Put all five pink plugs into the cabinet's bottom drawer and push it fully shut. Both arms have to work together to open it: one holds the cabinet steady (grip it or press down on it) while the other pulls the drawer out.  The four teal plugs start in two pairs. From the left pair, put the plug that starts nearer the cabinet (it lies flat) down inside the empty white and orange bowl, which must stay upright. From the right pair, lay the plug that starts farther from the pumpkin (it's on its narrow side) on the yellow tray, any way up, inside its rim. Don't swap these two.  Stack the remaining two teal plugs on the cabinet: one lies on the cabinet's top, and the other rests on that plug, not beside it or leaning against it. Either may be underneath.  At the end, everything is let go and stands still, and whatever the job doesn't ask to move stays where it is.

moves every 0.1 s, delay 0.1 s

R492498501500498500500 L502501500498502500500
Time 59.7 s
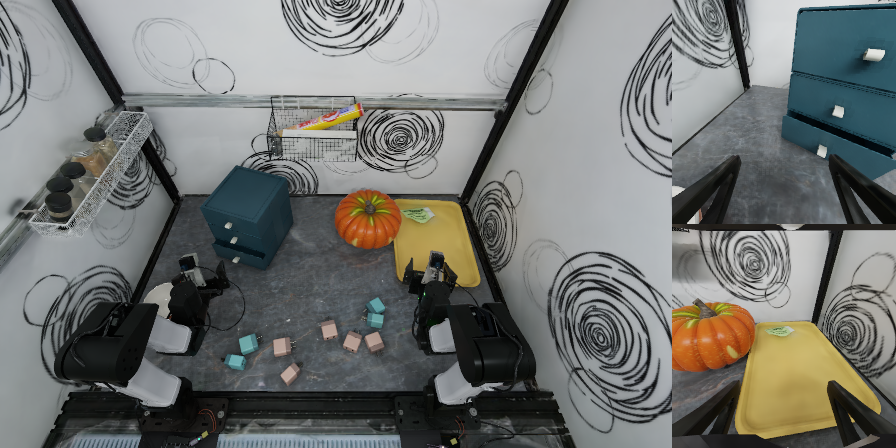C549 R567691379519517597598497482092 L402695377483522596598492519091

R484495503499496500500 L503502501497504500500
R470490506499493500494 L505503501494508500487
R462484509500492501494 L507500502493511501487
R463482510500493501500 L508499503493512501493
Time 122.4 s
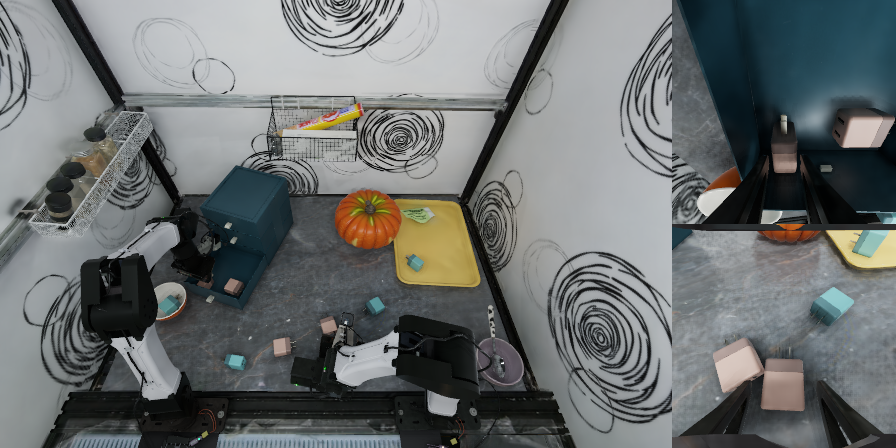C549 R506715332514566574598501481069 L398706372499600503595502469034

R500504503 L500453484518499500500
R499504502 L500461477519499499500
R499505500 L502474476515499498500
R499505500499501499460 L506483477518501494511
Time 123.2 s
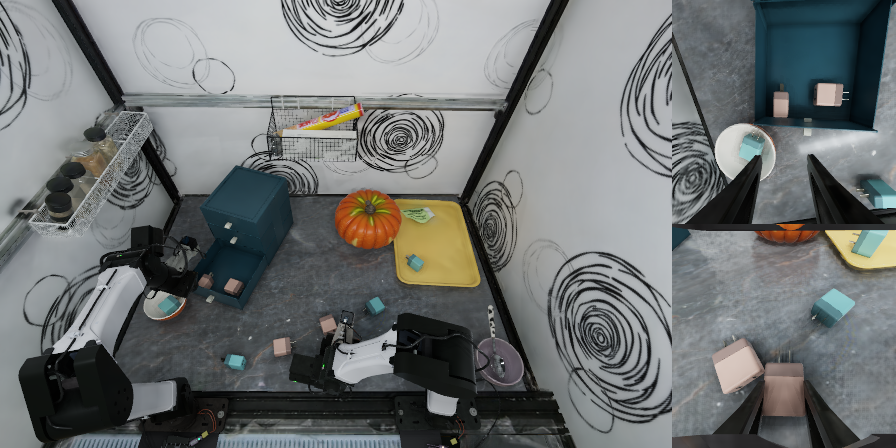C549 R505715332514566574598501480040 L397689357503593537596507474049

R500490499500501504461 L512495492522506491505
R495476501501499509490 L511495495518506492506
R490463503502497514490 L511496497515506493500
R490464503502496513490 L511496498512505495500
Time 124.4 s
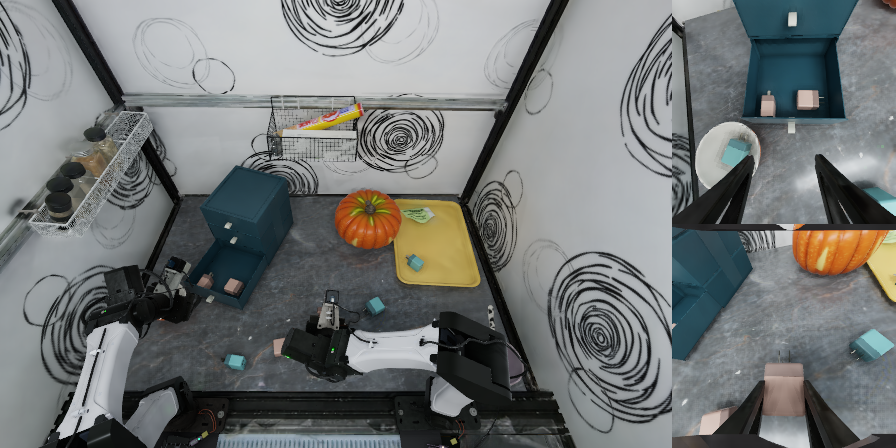C549 R490698340490563577599514501040 L401688349516577561596502472064

R456496511499484501490 L507499499507503498500
R452495513499482501490 L507499499507503498500
R445494516499480501490 L506499498507503497500
R455495511499484502490 L506499499506503498500
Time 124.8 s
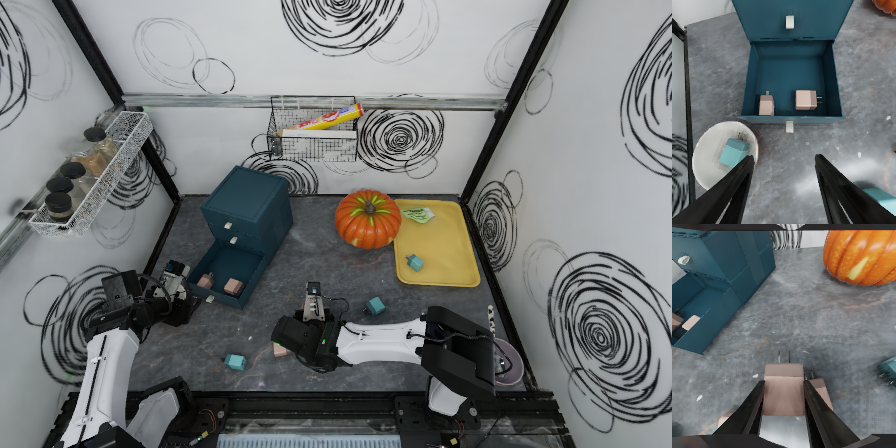C549 R480697344482563576598511514040 L401689348517575563596502471064

R454495511500483502490 L506499499506503498500
R451495511500482501490 L507499499506503498500
R445494516500480502490 L506500498507503497500
R455494512500484503490 L506499499506503498500
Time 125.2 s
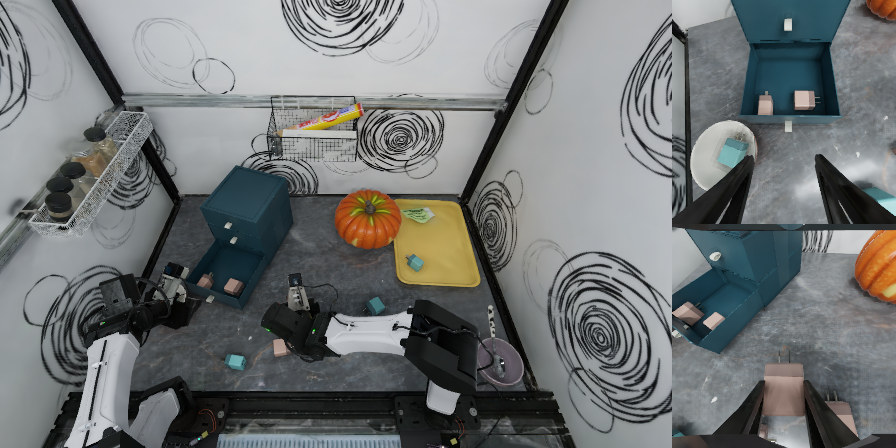C549 R469696349473563573596508528040 L401689347519574565596501471064

R455493511500483503490 L506499499506503498505
R451493511501482503490 L507499500506503498505
R444492515501479503490 L506500499506503498500
R455494511500483504490 L506500500505503498500
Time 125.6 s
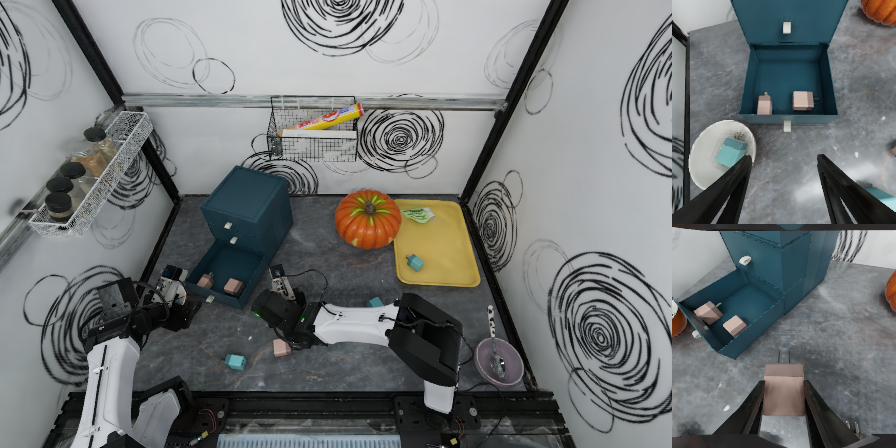C549 R458694353465563569591506541040 L402689346520572567596501471068

R455493510500483503490 L505499501505503498500
R452493510501481503490 L506499501505503499500
R444492513501479503490 L505499500505502499500
R457496509500483503490 L506500500505502499500
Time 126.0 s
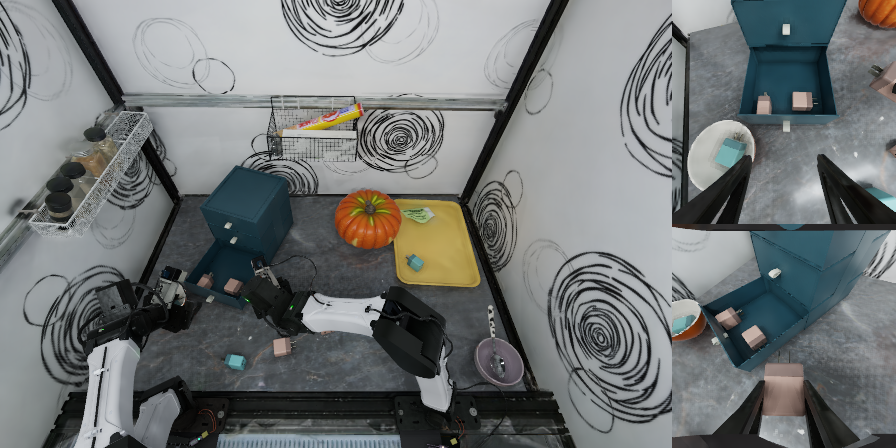C549 R447692358456562565584504554040 L402688345520571568596501471068

R458496509500482503490 L505500500505502498500
R456496509501481502490 L505500500505502498500
R447494512501479502490 L505500500505503498500
R459497507500483502490 L506499501505503499500
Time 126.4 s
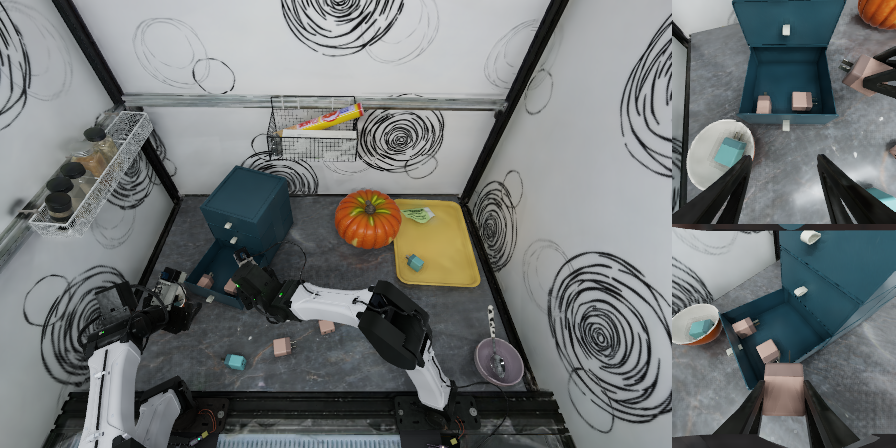C549 R436689363447561559576503565040 L402689345520570568596500471068

R460499506500482502490 L506499501505503499500
R459500506500480501490 L506500500505503499500
R452498510500479502490 L506500500505503499500
R453500511500479501490 L505500500504503499500
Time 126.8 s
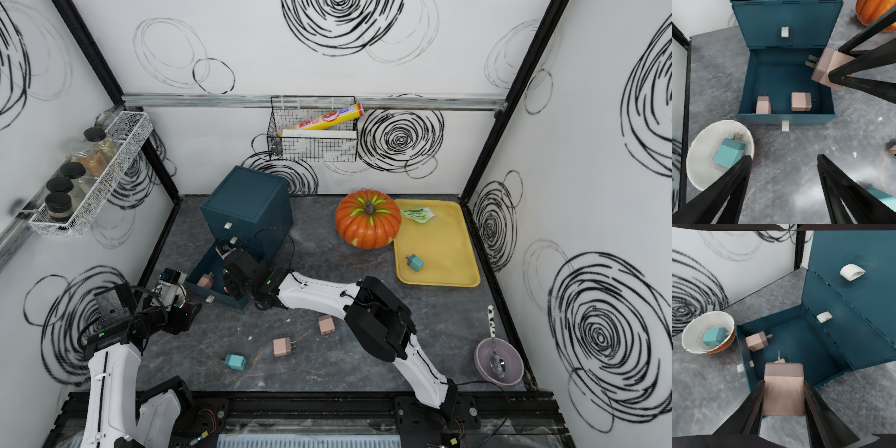C549 R425687367439559553566501575040 L402689345521569569596500471068

R459503508500480501490 L505500501504502499500
R464505504499481500490 L505500501504502499500
R475509498498485500490 L505500501504502499500
R479512499497487500490 L505500501504502499500
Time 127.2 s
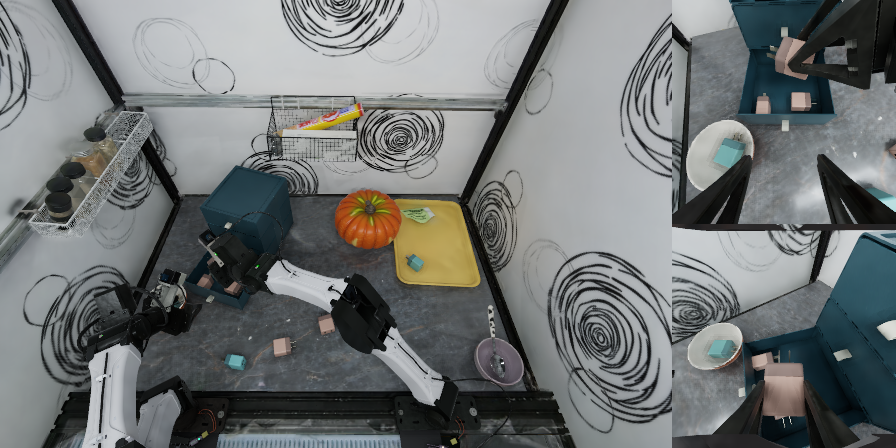C549 R414685373433558546556499583040 L402689344521569569596501471068

R482514500497489500490 L505500501504502498500
R480513503497490501490 L505500501504502498500
R483514503497491501490 L505500502504502499500
R488515501497493501490 L505500502503502499500
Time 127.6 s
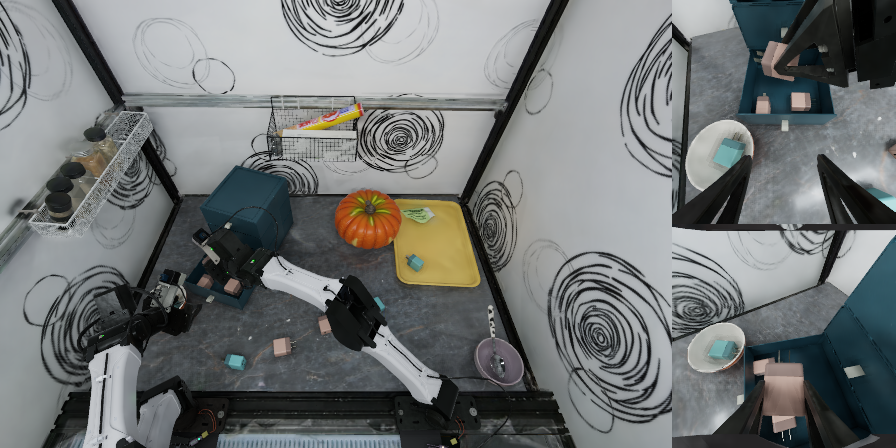C549 R410686374431559542550498587040 L402689344521569570596500471068

R491516499497494501490 L505500502503502499500
R492515499497495501490 L505500501503502499500
R491514500497495502490 L505500501503502499500
R491513501497495503490 L505500501503502499500
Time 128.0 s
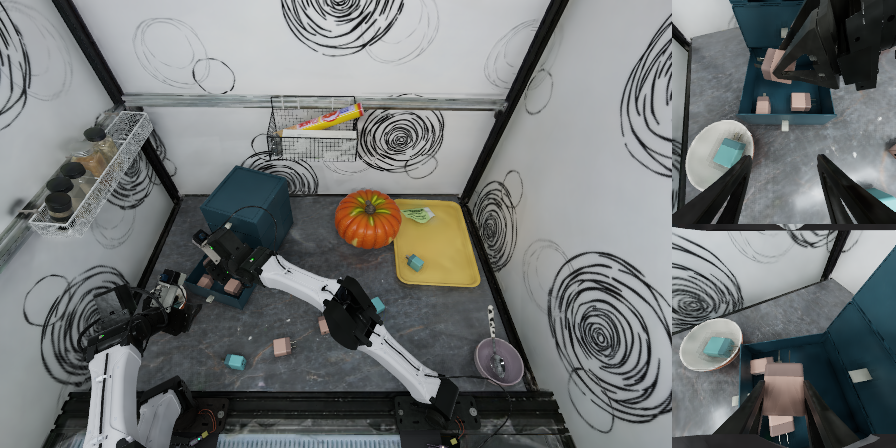C549 R410689375432561540549497587040 L402689344521569570596500471068

R492511500497496503490 L505500501503502499500
R491507499497496504490 L505500501503502499500
R491506498497496504490 L505499502503502499500
R490506498497496504490 L504499502503502499500
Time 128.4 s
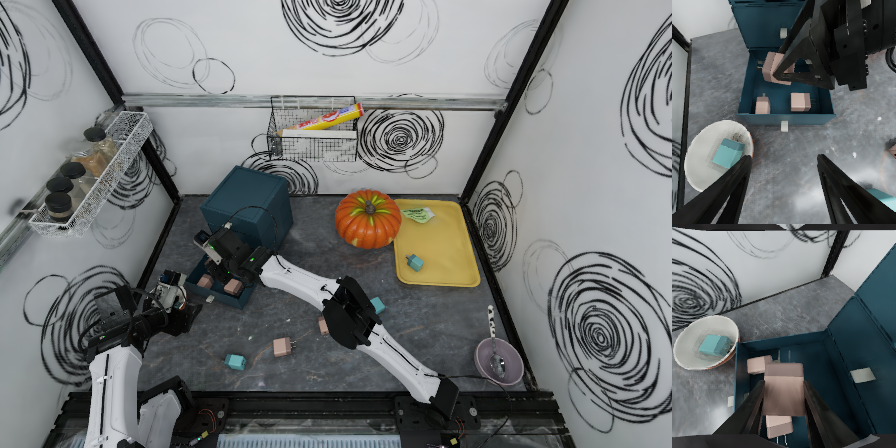C549 R410691376432562540549497587040 L402689344521568570595501470068

R490505498497496504490 L502499502
R490505498498496504490
R491506497497496504490
R491506497497496504490
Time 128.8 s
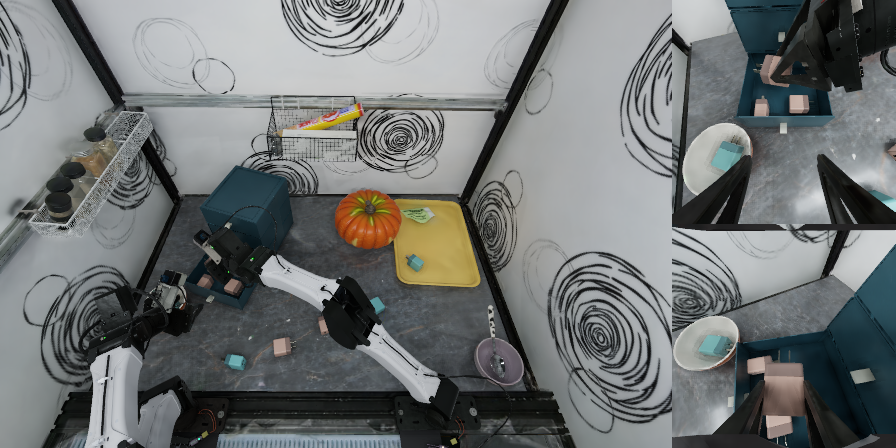C549 R410691376433562540549497587040 L403688345522567571595501469068

R491506497497496504490
R491506497497496504490
R491506497497496504490
R491506498497496504490
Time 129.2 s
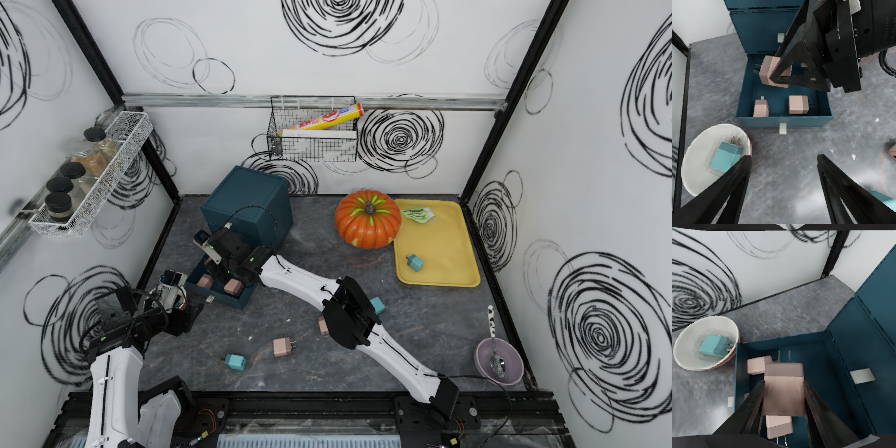C549 R410691376432562539548497588040 L403689345523566571595500469068

R491505498498496504490
R493502500499497504490
R494497500500498504490
R494496501500498504490
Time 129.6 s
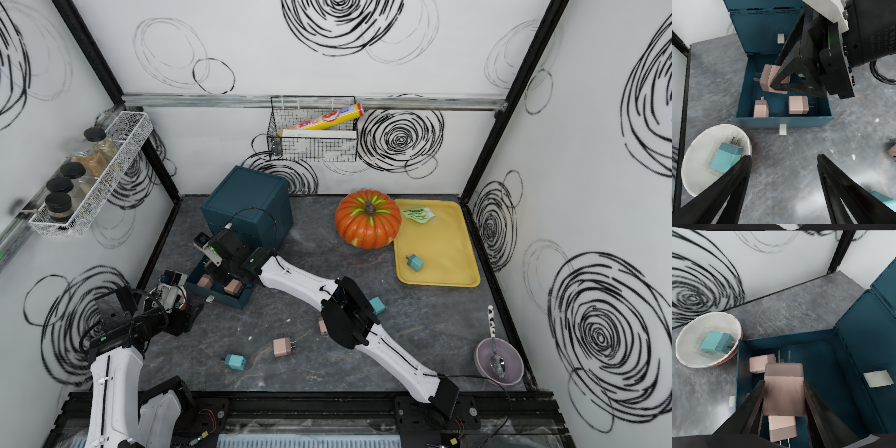C549 R409693375431563536546499589040 L403688345523566571595500469068

R495496501500499504490
R494496501500499504490
R495496501501499504490
R495496501501499504490
R495496501501499504490
R496498500500499503490
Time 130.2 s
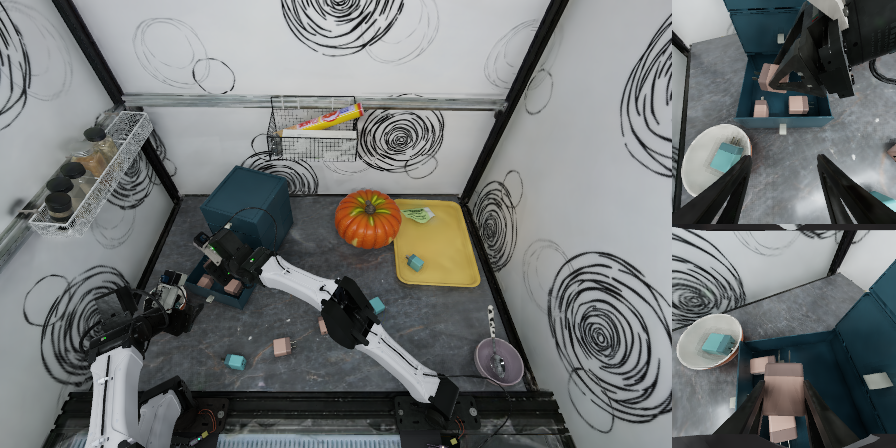C549 R409693375431562536546500589040 L403688345523566571595500469068

R496499500
R497499500
R497499500
R498504502
R498509504499500501490
R499521506498500499490
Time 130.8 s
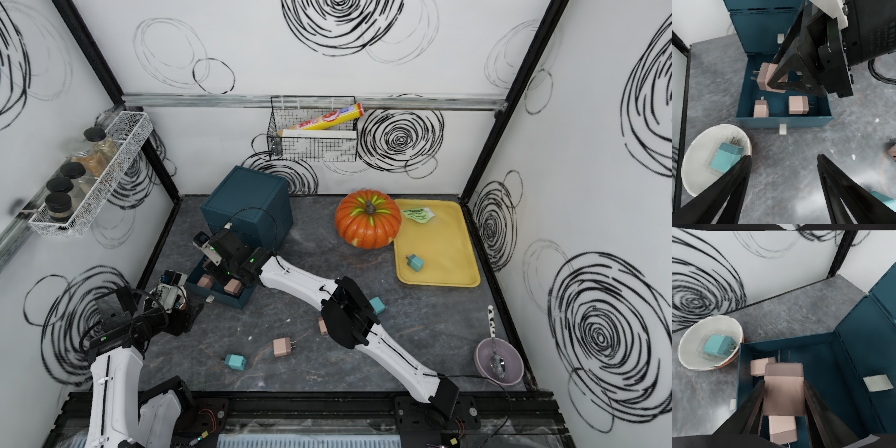C549 R408693375430561536546500589040 L403688345523566571595500469068

R500534508497501497490
R499540506497500496490
R499539504497500496490
R498529502497500498490
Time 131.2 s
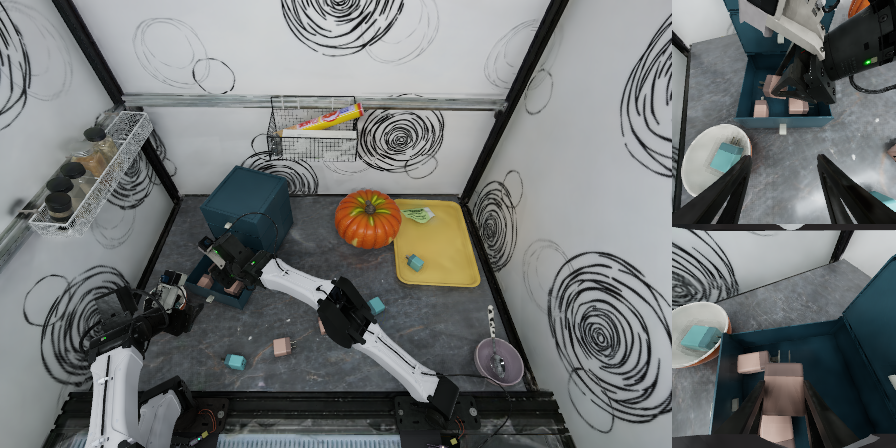C549 R409703377433566535547500588040 L403688345523566571595500469068

R497519501498500499490
R496510501
R497506501
R497504500
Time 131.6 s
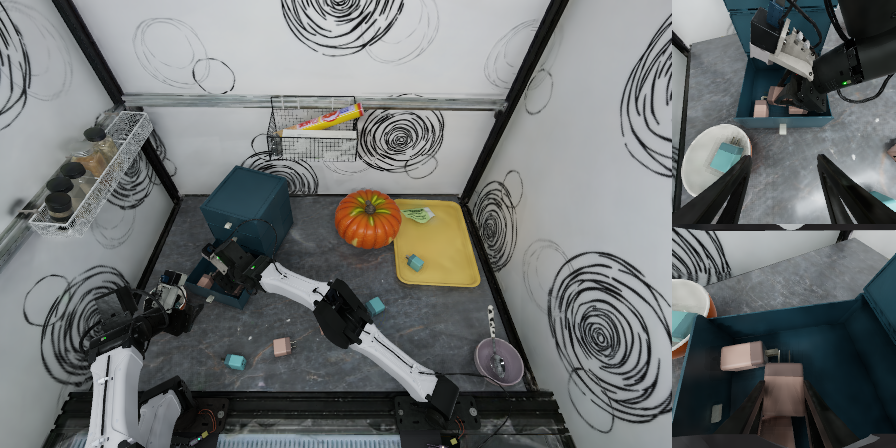C549 R409711377435568534547500588040 L403688345523566571595500469068

R498503500
R497503500499499501514
R497503500499499501510
R498493500500499502509
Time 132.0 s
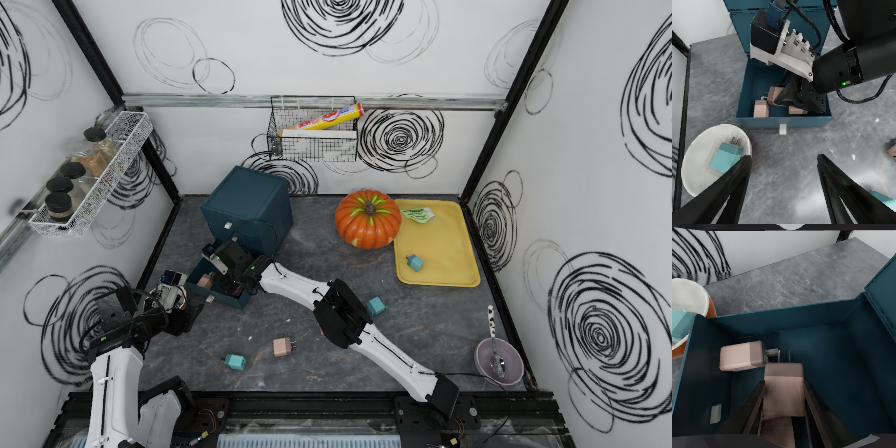C549 R409711377435568534547500588044 L403688345523566571595500469068

R499484500500499503500
R498470497501499504500
R497456494503499506500
R497444492504498507500
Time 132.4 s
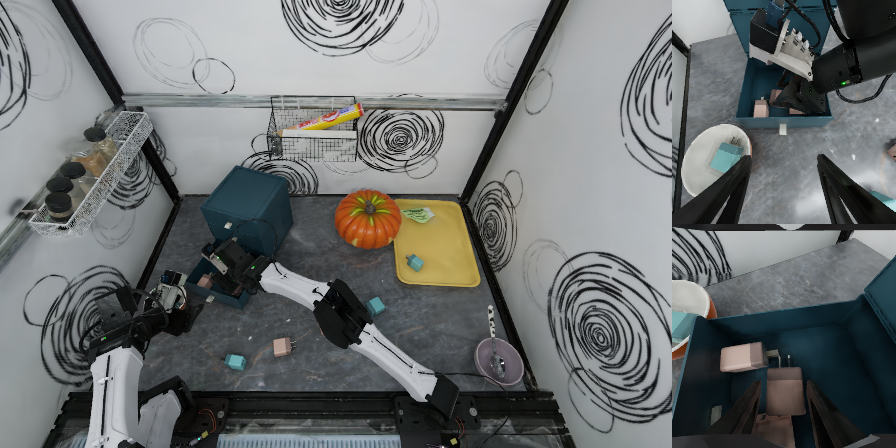C549 R409710377435568534547501588049 L403688345523566571595500469068

R504434487504502509500
R510429484504506510500
R509440484503506509500
R515452487503512509500
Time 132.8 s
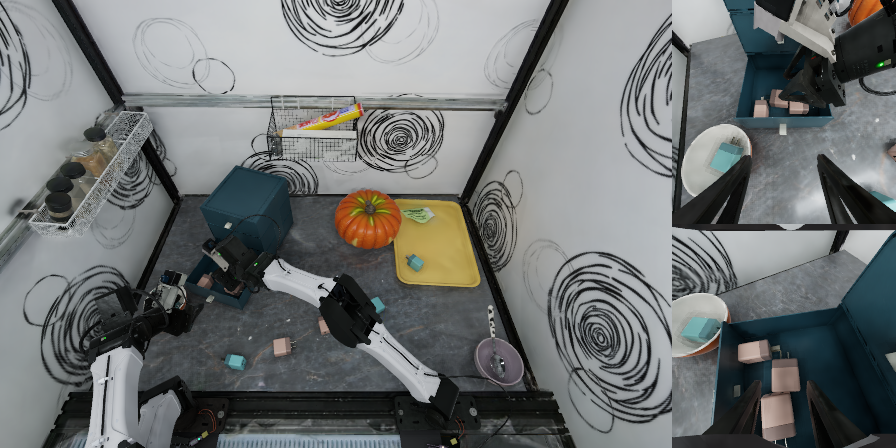C549 R413700375434566536549501587049 L403688345523566571595500469068

R525469491502518507500
R526483494500517504500
R528481497500520505500
R530476498501523507500
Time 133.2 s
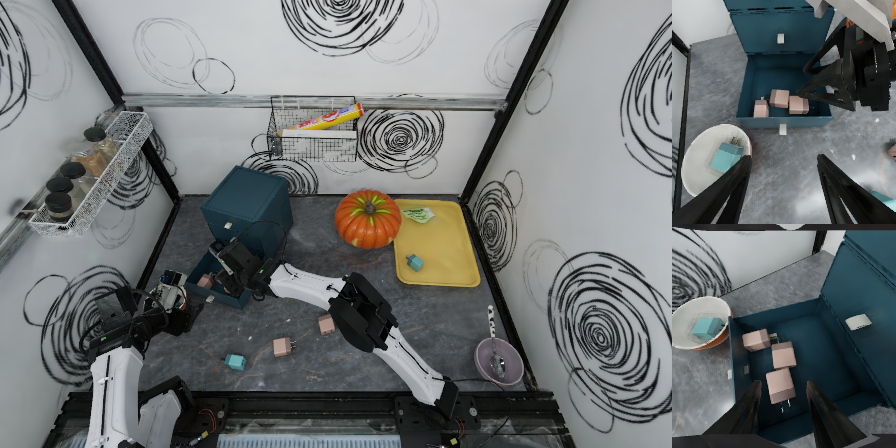C549 R421697371439566544559501580049 L403688345523566571595500469068

R527476497501519506500
R528473497501521507505 L505500498500502500500
R532475497501523508505 L510501496500505500500
R529480497501520506500 L509501496500505500500
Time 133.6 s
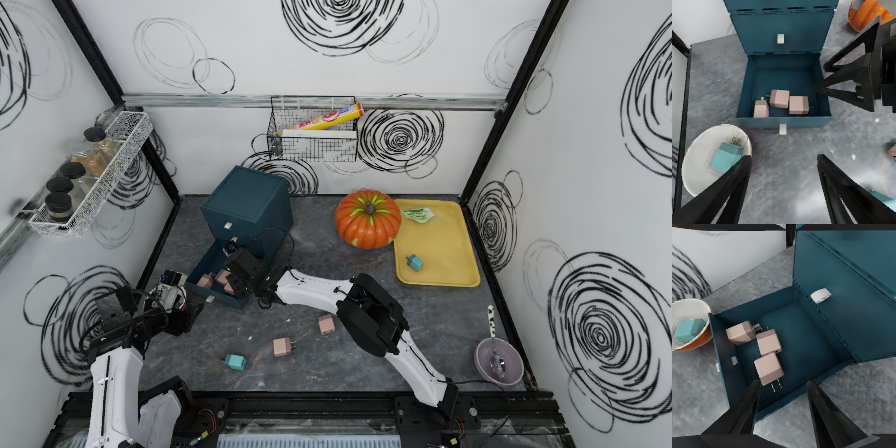C549 R430696370448567554573503568052 L403688345523566572595501469068

R533482496500521506500 L520504491499510500500
R535482496500523506500 L529506488500515500500
R532484495500520505500 L528506488500514499500
R535483495501521505500 L531506486500517499500
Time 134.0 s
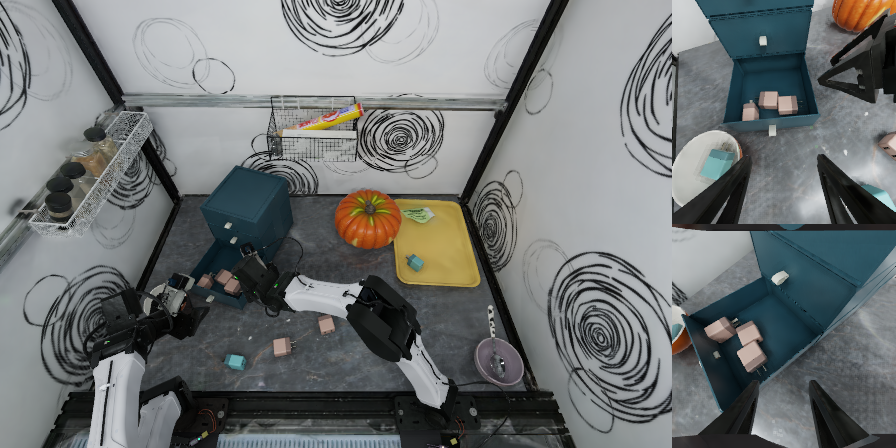C549 R441696368458567562585505552053 L409689343529565570591503459068

R540486494500523505500 L536505484500519499500
R536489493500520503500 L532505486499517499500
R539489493499522503505 L534506484499518499500
R543491493499524503505 L536506484500519499500
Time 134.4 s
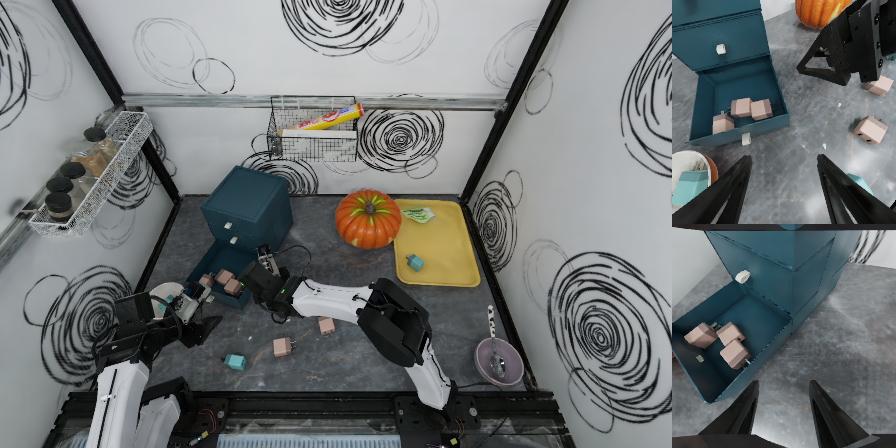C549 R450695367468566568593508536054 L419690339541564565582504444068

R539493492499520502500 L530506486499516499500
R543493492499521502500 L532506485500517499500
R546493491500523502500 L533504485500518500500
R541493491500520501500 L529504487500515500500
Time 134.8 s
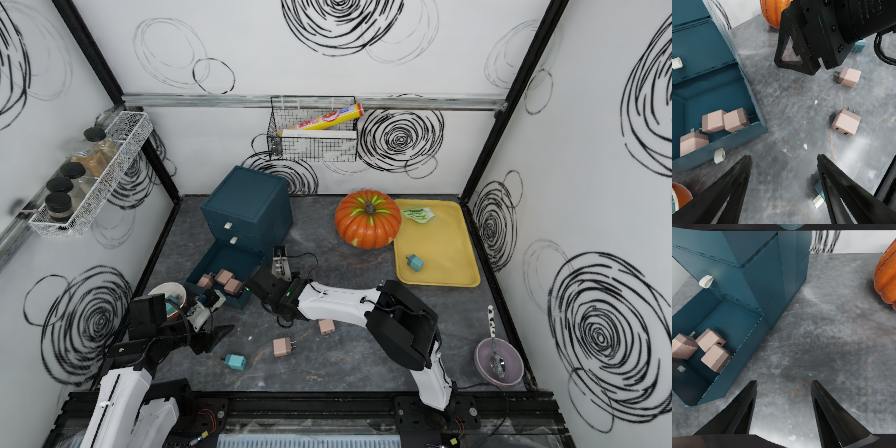C549 R460695365480568571598511517057 L429692334553564555570504429068

R544493491500522501500 L527503490501514500500
R547493490500523502500 L525503492502512500500
R542494491500520501500 L520503495502509500500
R546494490500521501505 L518502496501508500500
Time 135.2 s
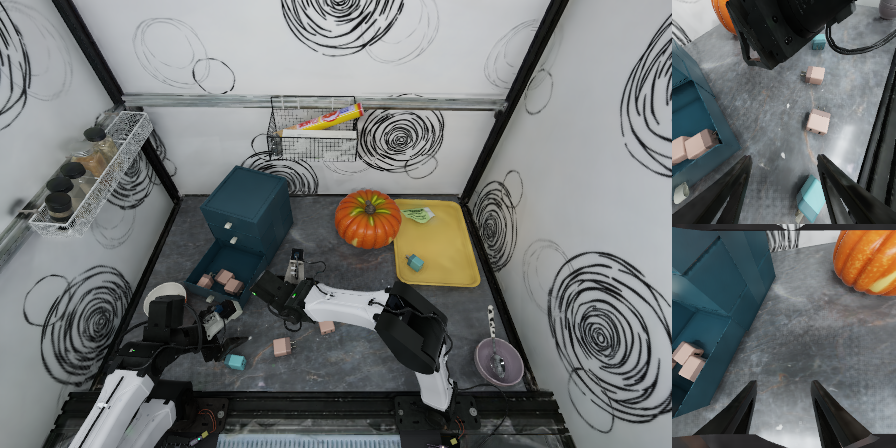C549 R470695363492569572599514498057 L440693329564563543553504415068

R550494491501524501506 L517501498502507500500
R545495492501520500500 L514501499501506501500
R549495491501522500500 L514504499501506501500
R552495491501524500500 L514504500500505501500
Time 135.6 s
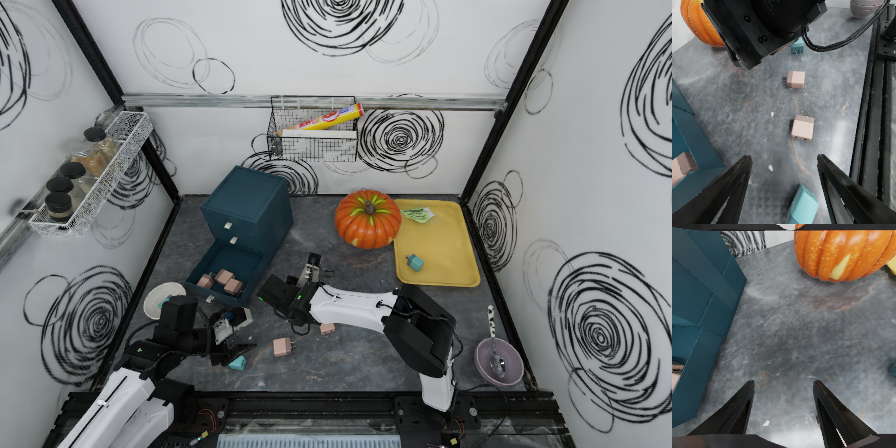C549 R480696361503570571596517480062 L446693326569562536543505410068

R548494493501521499500 L511503500501504501500
R552494493502522499500 L510505500500504501500
R555495492502523499500 L509506502500503501500
R549494492502520498500 L507507502
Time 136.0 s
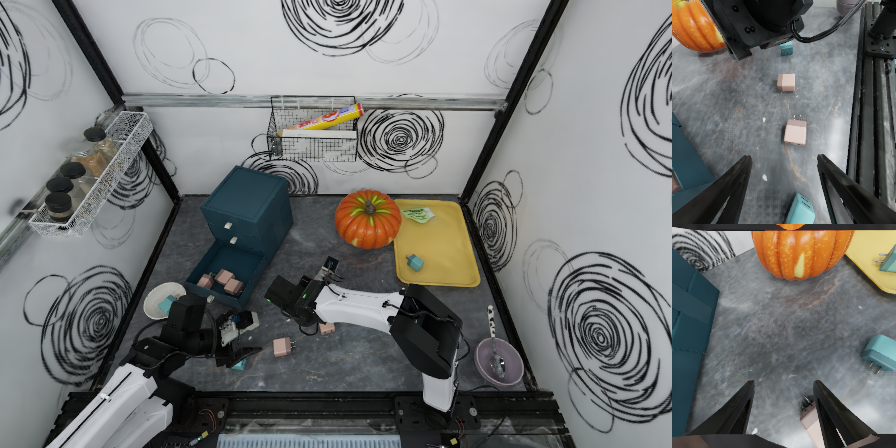C549 R490697359514572568590519461062 L450694325572562531536505407068

R551494491502521499505 L508507501499502501500
R554494490502523499505 L508507502500502501500
R548494491502519498500 L507506503
R550493491502521498500 L505507503499501502500
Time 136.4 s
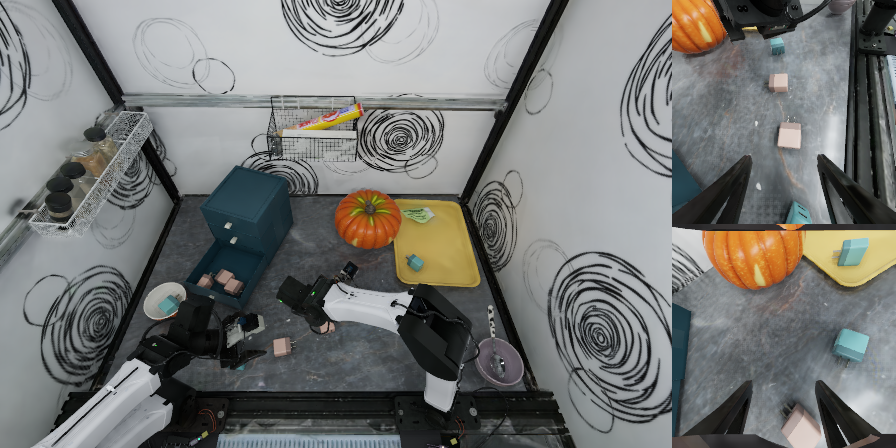C549 R502697357525573564580522444067 L453697323573563526531504405068

R550494490502521498500 L503506504
R548494490502519497500 L503505504499500501500
R545497489501517496500 L502505504
R538499490500514495500 L501505503
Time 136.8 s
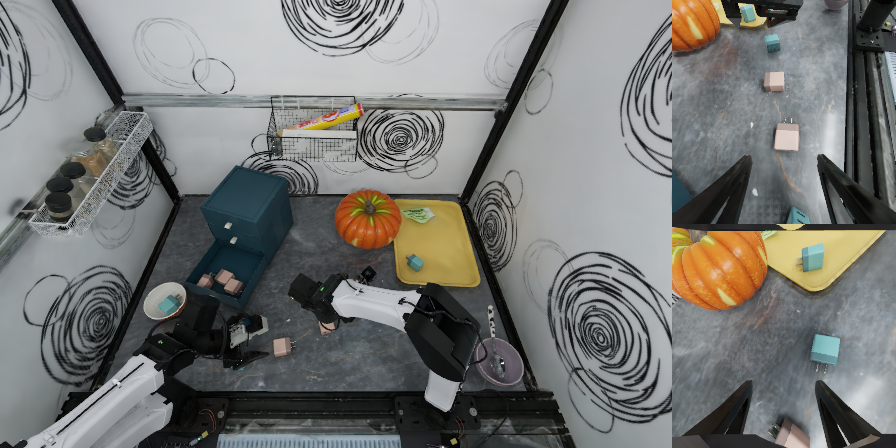C549 R512698356534573559567525430067 L454698323573564524529503404068

R534500490499512494500 L501504502499499501500
R531500491499510494500 L501504502
R527500491499507494500 L500503503
R523502491498505493500 L500503503
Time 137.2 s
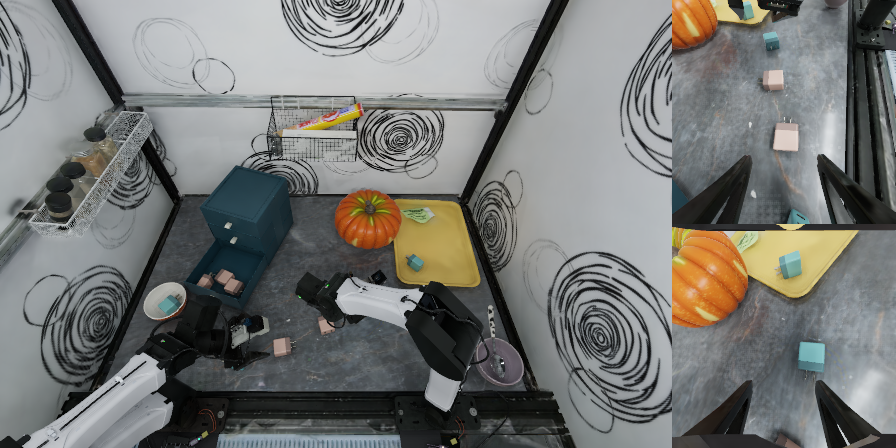C549 R518699355540573555558526423067 L454699323573564523528502404068

R519502492498503492500 L500504503
R516503492497502492500 L500505503499499502500
R516506492496502491500 L500505502
R516508492496501490500 L500505502
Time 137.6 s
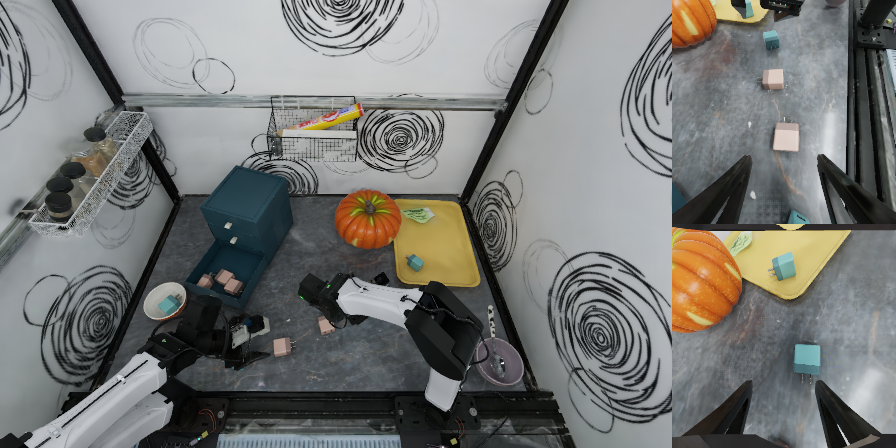C549 R519700355542573554556526421067 L455700323573565522528501404068

R516507492496501490500 L500502503
R516504493496501491500 L499502504
R515501493497501492500 L499502503
R515501493497501492500 L499502503
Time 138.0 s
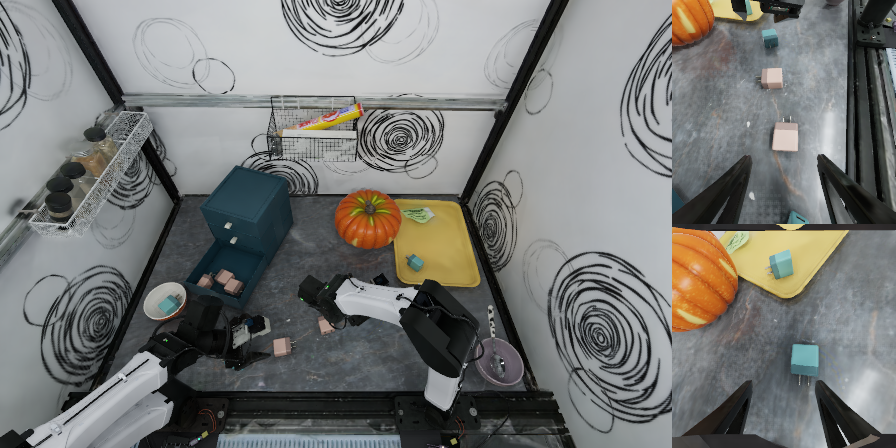C549 R520702355543573552556523421067 L455701323573565522528501404068

R514501493497501492500 L499502503
R514501493497501492500 L499502503
R514500493497501492500 L499502503
R514500493497501492500 L499502503
R514500493497501492500 L499502503
R514499493497500492500 L499501502
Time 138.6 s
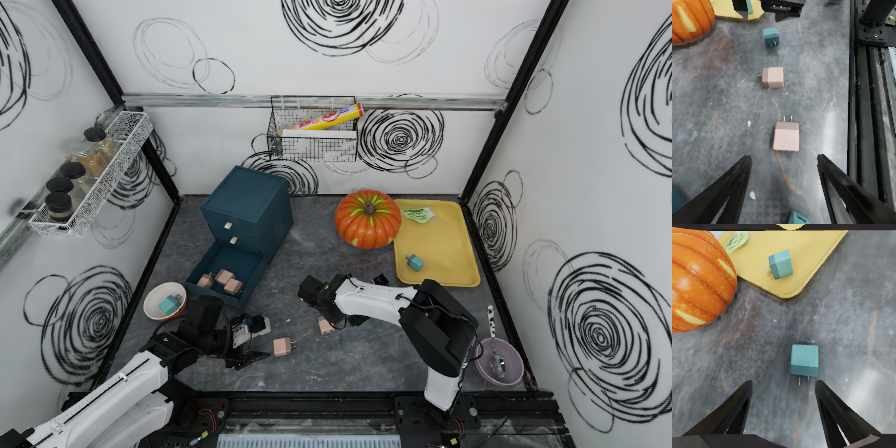C549 R520702355544573552556523421067 L455701323572565522528502404068

R514499493497500492500
R514499493497500492500
R514499493497501492500
R514499493498501492500
R513499494498500493500
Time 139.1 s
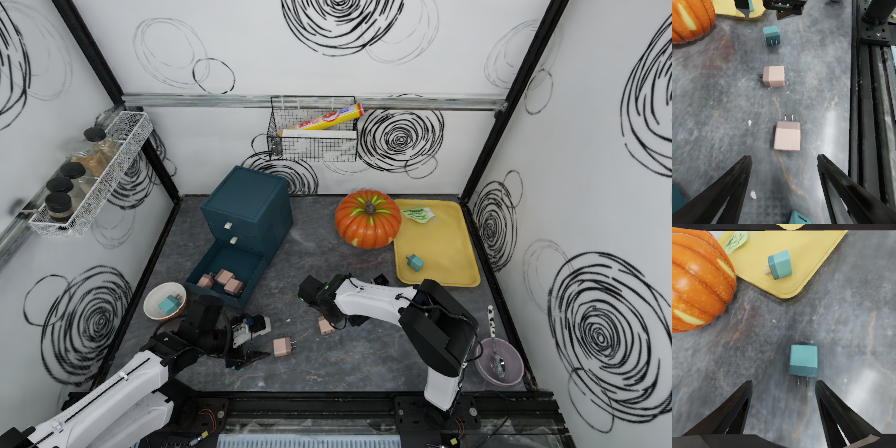C549 R520703355544573552556523420067 L454701324572566523529502404068

R512499495498500494500
R512499495498500493500
R511499496498500494500
R511499496498500494500
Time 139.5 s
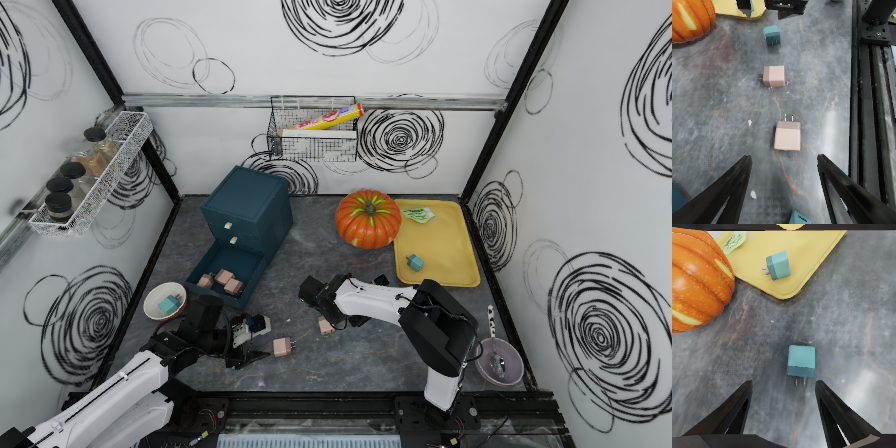C549 R521703354545573551556522420067 L454701324572566523529502404068

R511498496499500494500
R510498496499500494500
R510499496498500494500
R510498496499500494500
R510498496498500494500
R510498496499500494500
R515503498497502493507 L504502501501501499500
R520508500496504491507 L507505502502502498500
R526518503494507488500 L513512504504504497500
R529526505492508487500 L518519505506506497500
R525526504491506487500 L519521507506507497500
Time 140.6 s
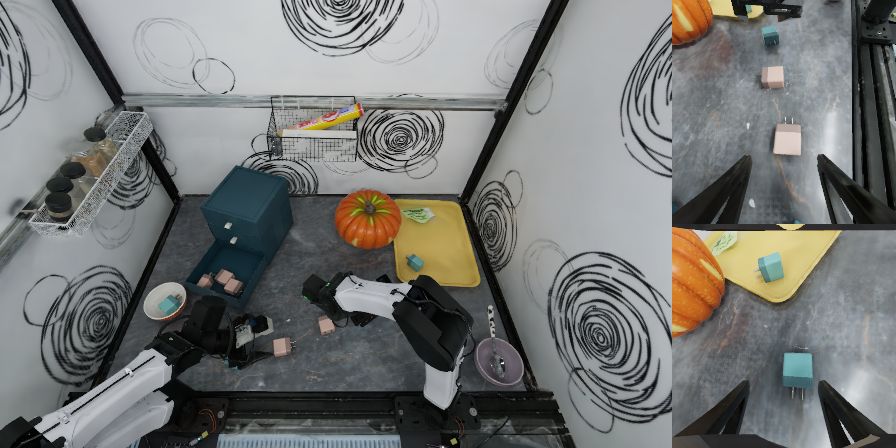C549 R525707355551573546553516417073 L456704324573565521527502404068

R517522503493504488500 L519518510507506497500
R508513501495501491500 L515512512504504498500
R503508501496500493500 L511509510502503499500
R503501500498500495500 L507505508501501500500
